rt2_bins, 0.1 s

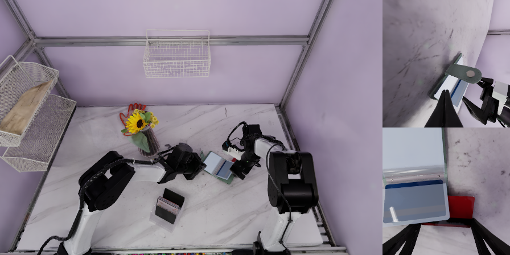R 354 -283 27, 18 13 -98, 77 -64 6, 85. L 365 -123 23, 38 -68 -63, 35 -52 78, 0. Camera -115 -65 882, 63 -1 -78, -2 -100 0

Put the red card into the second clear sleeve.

0 128 128 128 129 128 128 38 128 128 128 128 128 128 254
